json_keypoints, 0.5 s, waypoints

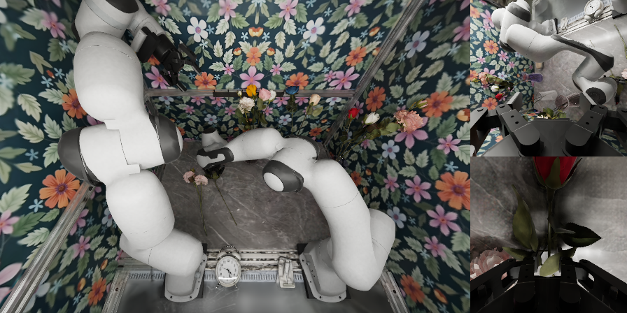R 442 210 21, -21 -1 -98, 2 -100 0, 26. L 492 240 604, -31 -64 -70, 0 74 -68, 85. Camera -91 84 916, 61 0 -79, 0 -100 0
{"right": {"points": [467.9, 211.1, 138.3, 441.8, 233.5, 21.1, 442.7, 187.2, 21.2]}, "left": {"points": [528.5, 317.7, 688.2, 491.8, 279.0, 568.6, 491.5, 201.8, 639.7]}}

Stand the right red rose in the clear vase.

{"right": {"points": [469.0, 209.5, 138.1, 443.0, 218.3, 20.8, 443.3, 198.1, 21.0]}, "left": {"points": [528.3, 317.5, 688.5, 491.5, 279.1, 568.8, 491.8, 201.6, 639.6]}}
